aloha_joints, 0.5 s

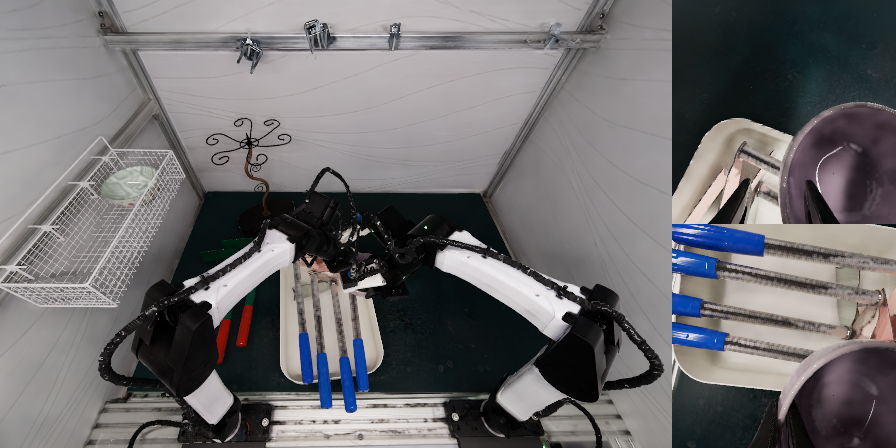R joints 41 97 87 -66 -21 -61, 234 -26 187, -6 41 -91, 97 24 5, 7. L joints -33 99 82 -40 21 23, 335 15 193, 24 -59 -77, -90 -43 5, 38. Camera -58 61 794, 64 -1 -77, -2 -100 0
[-0.577, 1.720, 1.429, -0.691, 0.374, 0.408, 0.40, 0.718, 1.687, 1.515, -1.153, -0.358, -1.070, 0.07]

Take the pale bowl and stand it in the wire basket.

[-0.582, 1.724, 1.416, -0.648, 0.387, 0.383, 0.40, 0.718, 1.679, 1.519, -1.148, -0.378, -1.074, 0.00]
